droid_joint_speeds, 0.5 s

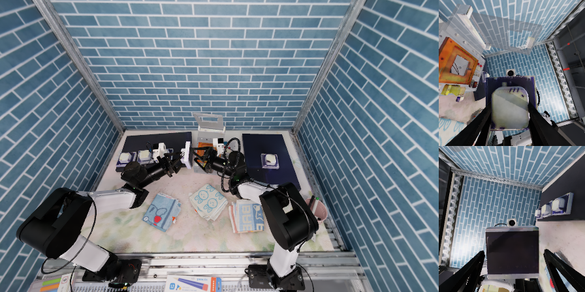R joints 27 106 54 57 -42 82, 384 18 239, 36 93 7, 21 -1 -98, 93. L joints -19 96 37 69 36 -85, 375 69 237, 56 -82 13, -22 0 97, 51. Camera -30 -91 800, 64 1 -77, 3 -100 1

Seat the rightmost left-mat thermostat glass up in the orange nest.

[0.06, -0.01, 0.00, -0.01, 0.06, -0.01, 0.00, 0.00, 0.00, 0.00, 0.00, 0.00, 0.00, 0.89]
